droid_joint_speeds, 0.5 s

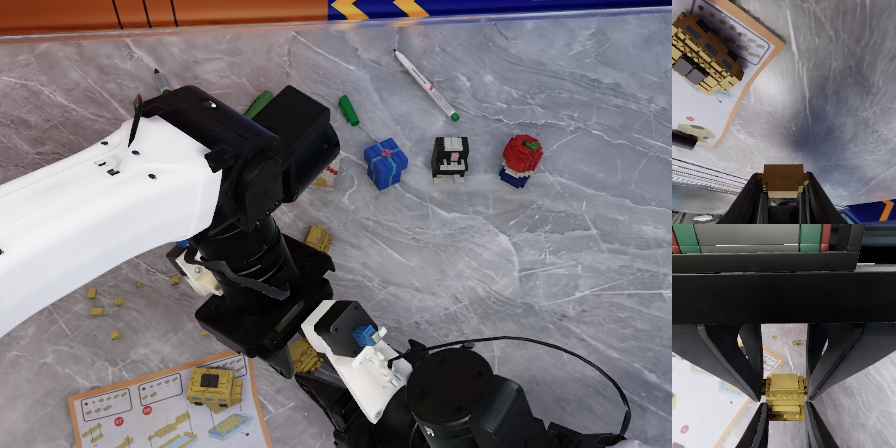R joints 56 91 26 38 4 3, 237 17 82, 57 70 -43, 77 -63 0, 26. L joints -38 111 88 -67 21 -88, 253 39 89, -21 -27 -94, 77 -63 1, 34. Camera -13 17 703, 54 -2 -84, -1 -100 2

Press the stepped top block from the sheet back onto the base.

[0.00, 0.00, 0.00, 0.01, 0.00, 0.00, 1.00, 0.00, 0.01, 0.02, -0.01, 0.00, 0.00, 0.75]
